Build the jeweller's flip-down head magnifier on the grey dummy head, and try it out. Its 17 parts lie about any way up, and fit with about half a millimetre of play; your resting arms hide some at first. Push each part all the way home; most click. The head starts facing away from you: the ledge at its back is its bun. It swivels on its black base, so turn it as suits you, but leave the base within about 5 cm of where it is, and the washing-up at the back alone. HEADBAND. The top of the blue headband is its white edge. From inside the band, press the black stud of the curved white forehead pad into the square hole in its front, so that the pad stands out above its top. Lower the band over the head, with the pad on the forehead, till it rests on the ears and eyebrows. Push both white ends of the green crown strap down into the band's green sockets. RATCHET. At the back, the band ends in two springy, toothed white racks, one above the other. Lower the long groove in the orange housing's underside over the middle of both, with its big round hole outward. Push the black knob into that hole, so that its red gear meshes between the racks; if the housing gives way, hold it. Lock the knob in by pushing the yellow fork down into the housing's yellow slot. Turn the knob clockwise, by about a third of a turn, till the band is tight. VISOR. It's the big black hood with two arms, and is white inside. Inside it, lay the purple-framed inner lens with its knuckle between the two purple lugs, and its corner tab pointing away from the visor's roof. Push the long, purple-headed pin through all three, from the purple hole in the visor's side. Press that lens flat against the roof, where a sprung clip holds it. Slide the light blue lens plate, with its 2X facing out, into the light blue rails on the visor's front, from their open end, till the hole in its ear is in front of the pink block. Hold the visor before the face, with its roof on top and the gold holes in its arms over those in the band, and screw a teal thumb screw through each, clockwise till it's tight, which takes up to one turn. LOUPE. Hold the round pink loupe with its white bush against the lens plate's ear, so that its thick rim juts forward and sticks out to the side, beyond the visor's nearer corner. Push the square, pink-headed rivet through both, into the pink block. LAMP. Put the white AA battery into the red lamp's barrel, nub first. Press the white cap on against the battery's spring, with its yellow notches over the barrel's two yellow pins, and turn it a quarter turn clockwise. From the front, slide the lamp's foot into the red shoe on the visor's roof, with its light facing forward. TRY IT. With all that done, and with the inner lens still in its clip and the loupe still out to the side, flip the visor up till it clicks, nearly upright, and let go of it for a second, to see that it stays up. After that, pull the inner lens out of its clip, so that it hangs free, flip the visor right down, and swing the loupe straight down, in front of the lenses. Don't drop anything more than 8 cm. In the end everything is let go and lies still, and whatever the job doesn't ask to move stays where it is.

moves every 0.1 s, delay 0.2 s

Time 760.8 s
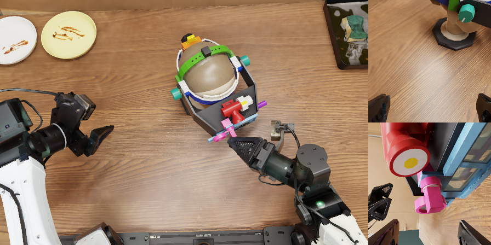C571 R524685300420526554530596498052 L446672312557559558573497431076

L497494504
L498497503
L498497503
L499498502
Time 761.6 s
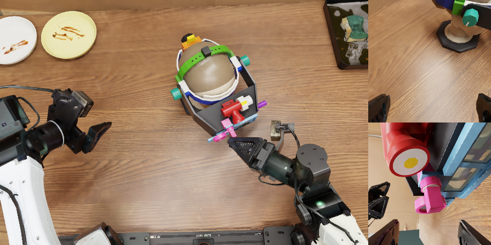C571 R524685300420526554530596498052 L445670314555558559573500432076

R495502504504500501500
R490505507506500501500
R490509508505501500500
R493512507502502500500
R495507507502503502500
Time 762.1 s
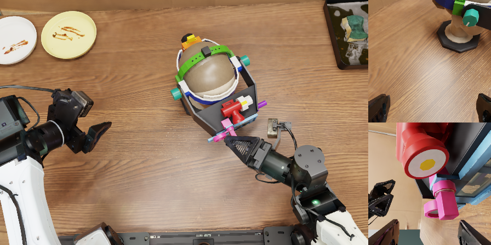C571 R521685301418521554528596505052 L445670314555558560573500432076

R495504507502502503500
R496506507500502503500
R496506506499502503500
R495505506499502504500
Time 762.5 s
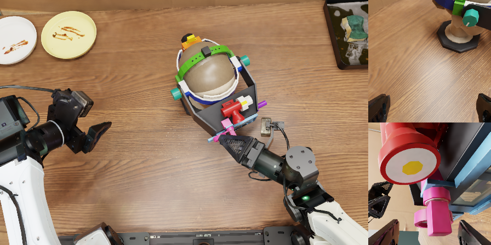C571 R518687303418517554526596510052 L445669314555558560573500432076

R497504504499502503500
R500505503497502501500
R502502501
R501499502
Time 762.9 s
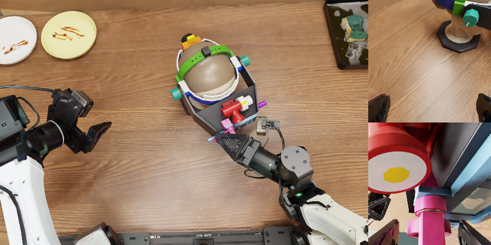C571 R516688305418514555524597510052 L445669314555558560573500432076

R501498502
R501497502
R501497501
R501498501
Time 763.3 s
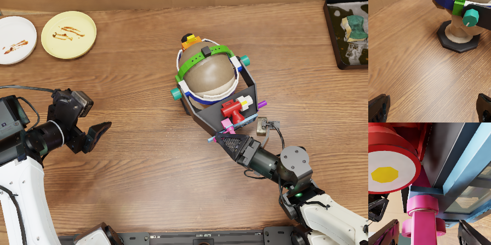C571 R516689305418515555524597509052 L445669314555558560573500432076

R500497501
hold
hold
hold
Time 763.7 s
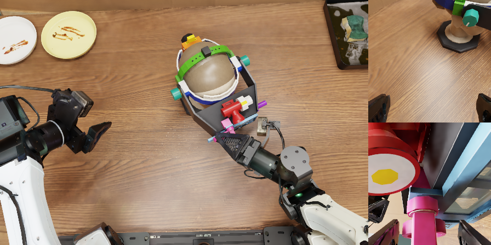C571 R517689305418515556523597508052 L445669314555558560573500432076

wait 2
R500497500501500501495
R500496500501500501495
R500496500501500500495
R500497500501500500495
R499498500500500500495
R499499501500500500495
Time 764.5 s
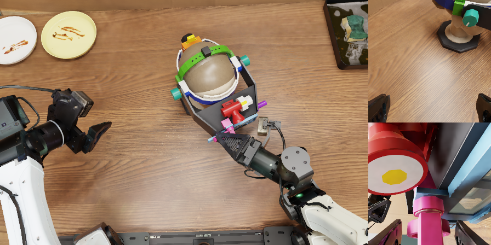C571 R517688305418514556523597508046 L445669314555558560573500432076

R499499501501500500495
R499498501501500500495
R499499501500500500495
R499499501500500500495
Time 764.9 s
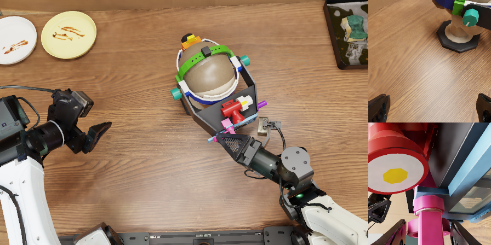C571 R517688305418515556523597508038 L445670314555558560573500432076

R500499501500500500495
R500499501500500500495
R501503502507500489495
R502506502514500477508
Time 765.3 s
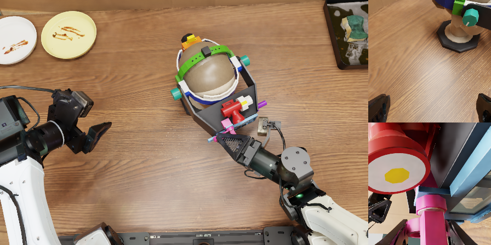C571 R517688305418514556523597508035 L445670314555558560573500432076

R504508503520501468500
R506509504525500464500
R508509506526500462500
R509508507526500460500
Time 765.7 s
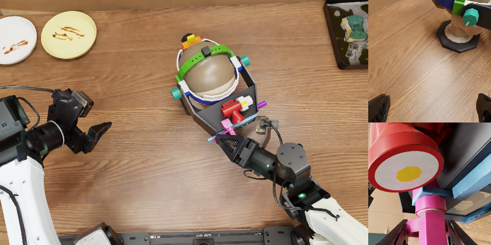C571 R517689305422525557539591514035 L445670314555558560573500432076

R511507507526500459500
R512506508526500458500
R513504509525500458500
R514503509524501457500
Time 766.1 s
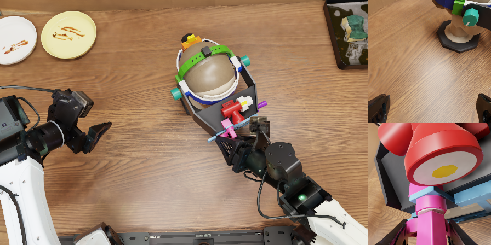C571 R519692306436541565573559534035 L445670314555558560573500432076

R515501509524501457500
R516499510524501457500
R513498509517501469500
R509497507511501481500
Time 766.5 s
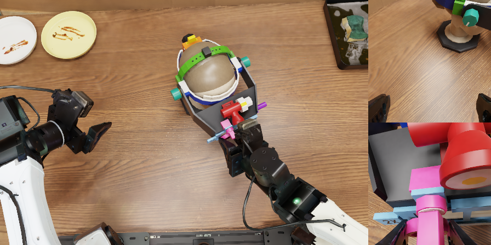C571 R522694307454549575588515544035 L445670314555558560573500432076

R505497506506501490500
R504497505504501495500
R503496504502501497500
R502497504
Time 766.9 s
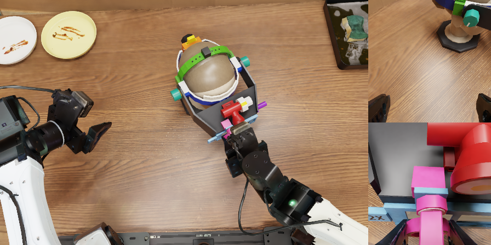C571 R524694308463548579589493545035 L445670314555558560573500432076

R501497504
R501497503
R500497502
R500497501
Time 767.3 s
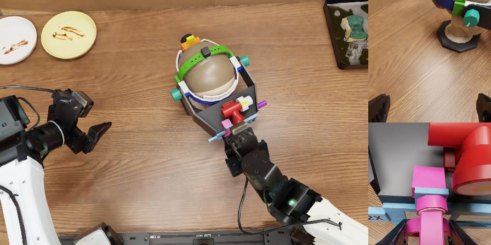C571 R525694309465549580589490545035 L445670314555558560573500432076

R499497501
R499497501
R499497501
R499498501
R499498500
R499498500
R499498500
R499498500
R500498501
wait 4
R500499500501500500516
R500499500501500500516
R501502499500500500508
R501504498
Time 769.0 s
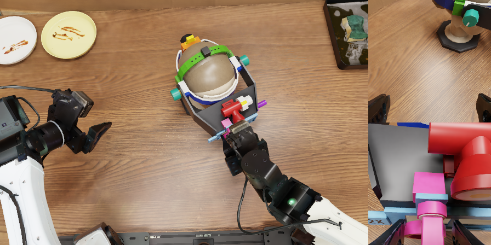C571 R524693309464547581589490545046 L445670314555558560573500432076

R501504498
R501504498
R503501493
R506498489
R506498490
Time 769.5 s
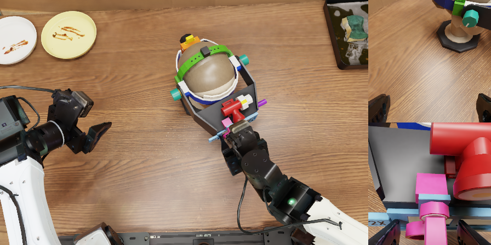C571 R524692309464547581589490545050 L445670314555558560573500432076

R504502489
R504506488497500498500
R504505488497500498500
R504503489
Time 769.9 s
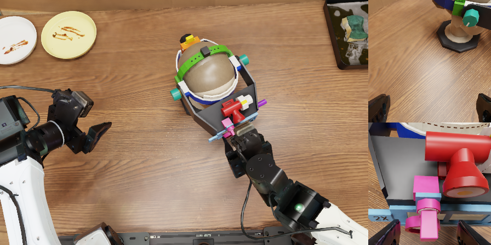C571 R526689307465545582589490544050 L445670314555558560573500432076

R503503490
R502501491
R502501491
R501501494
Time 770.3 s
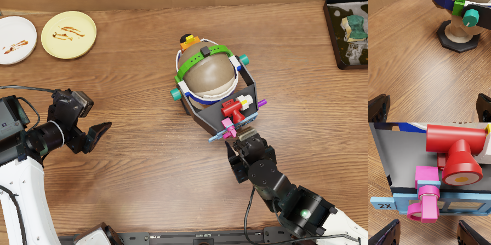C571 R528689304465546581589489544050 L445670314555558560573500432076

R500501496
R499503497
R499503497
R498503497
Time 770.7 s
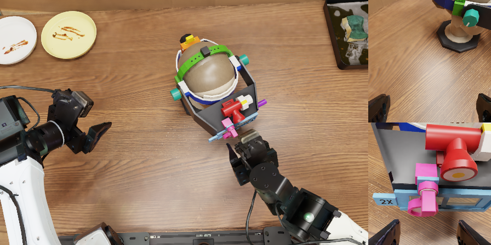C571 R528688303465546582589489544050 L445670314555558560573500432076

R498503497
R499502498
R500502499
R500502500
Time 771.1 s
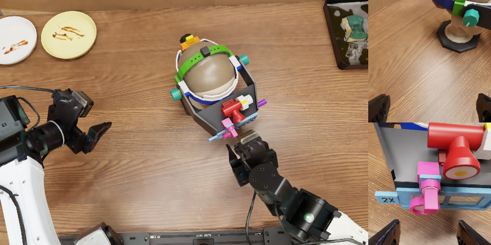C571 R528688302465547581589490544050 L445670314555558560573500432076

hold
hold
R497505504496498507500
R494508508493497514500
R492511509493496513500
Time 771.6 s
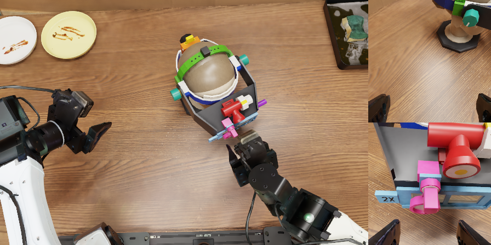C571 R528688303465547581589490544050 L445670314555558560573500432076

R491520504492494508500
R492524500493494504500
R495524499493495502500
R497523499494497501500
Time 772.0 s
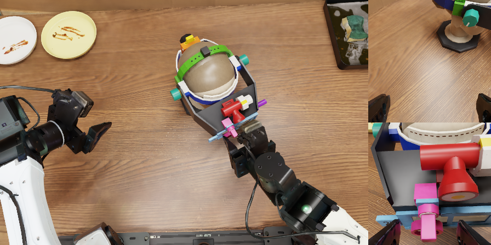C571 R525687307458544580589504545050 L445670314555558560573500432076

R498522500495497501500
R498522500495498501500
R500521500495498501500
R501517499496498501500
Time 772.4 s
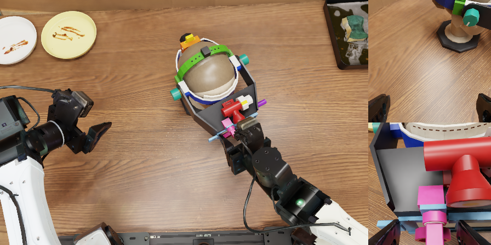C571 R523689309455544578588507546050 L445670314555558560573500432076

R501518498496498500500
R501518497496498499500
R501518497496498499500
R501518497496498499500
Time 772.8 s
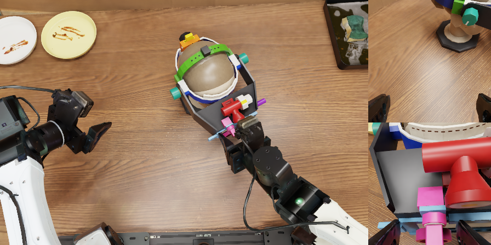C571 R523689310455543578588509546050 L445670314555558560573500432076

R501518497496498498500
R502518496496498498500
R502518496496498498500
R502514496497498499500
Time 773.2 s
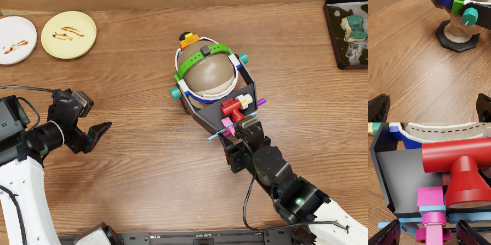C571 R523689310455543578588510546050 L445670314555558560573500432076

R502509495498499499500
R503506494
R503505493499499499500
R505505490
R506504488
R506509489
R507517490497500498500
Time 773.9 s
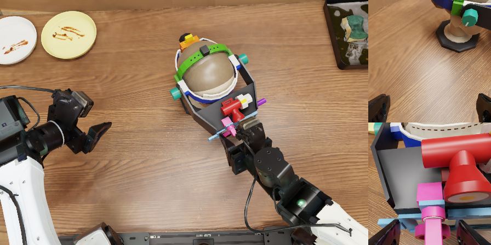C571 R524688308454543578588510546050 L445670314555558560573500432076

R507523491495500497500
R507524491495499497500
R506521492496499497500
R505521493496499497500
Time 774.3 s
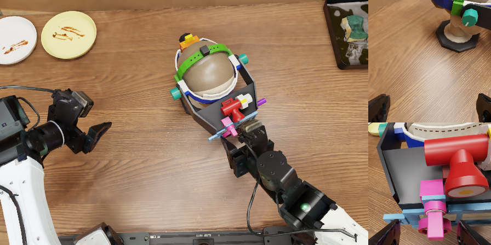C571 R524688307454543578588510547050 L445670314555558560573500432076

R504522494496498497500
R504522494496498498500
R503521493496498498500
R503518494497498498500
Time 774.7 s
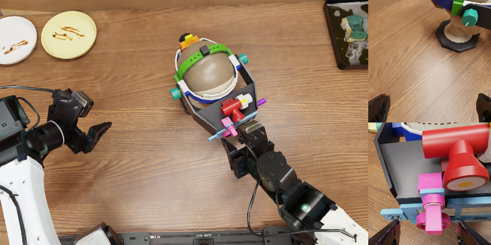C571 R525689306454544577588510546050 L445670314555558560573500432076

R503517494497499498500
R503517494497499498500
R503517495497499498500
R503513496498499498500
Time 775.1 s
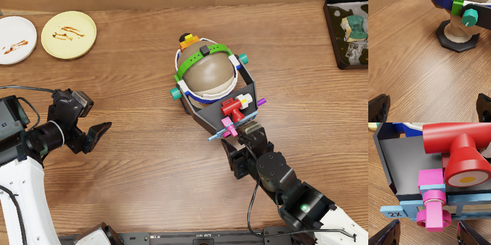C571 R525690306454544577588510547050 L445670314555558560573500432076

R501507497
R500503499
hold
hold
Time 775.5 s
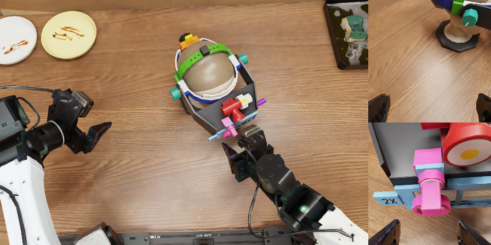C571 R526694305454547575588510547050 L445670314555558560573500432076

hold
hold
R499500503
R498500505
R499500505
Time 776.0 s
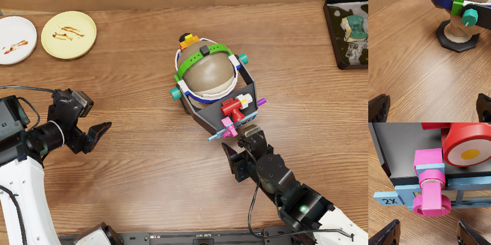C571 R525694305454547575588510547050 L445670314555558560573500432076

R498497507
R497495509
R497495508
R496492509
